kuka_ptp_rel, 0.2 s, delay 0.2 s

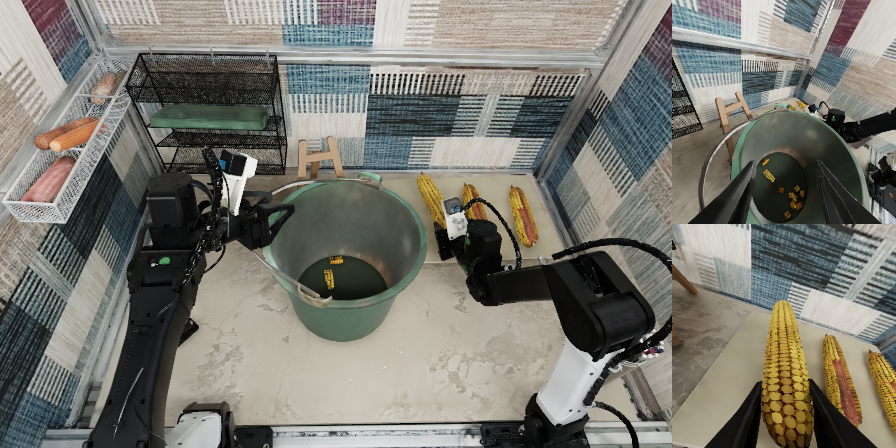R joints 16 104 41 44 8 -13, 467 -198 102, 94 12 -33, 21 -95 24, 47. L joints 1 61 64 -22 49 1, 315 183 354, 63 -74 -24, -69 -67 26, 59. Camera -147 94 885, 62 -2 -79, -2 -100 1

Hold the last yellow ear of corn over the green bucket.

R: PTP_REL {A1 -1.44, A2 -7.54, A3 2.28, A4 -9.88, A5 -5.96, A6 8.13}
R: GRIP(2.6)
L: GRIP(59.2)
